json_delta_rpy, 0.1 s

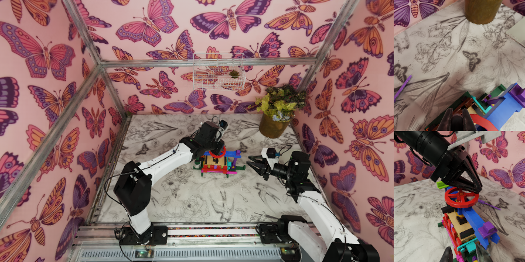R 251 -168 214, 49 86 -16, 87 -49 1, 23. L 363 -45 203, 55 -54 -64, -70 -72 0, 13. Camera -120 61 885, 63 1 -78, -1 -100 -2

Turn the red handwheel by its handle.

{"left": {"position": {"x": -1.3, "y": -1.7, "z": 0.0}, "grip": 0.08}}
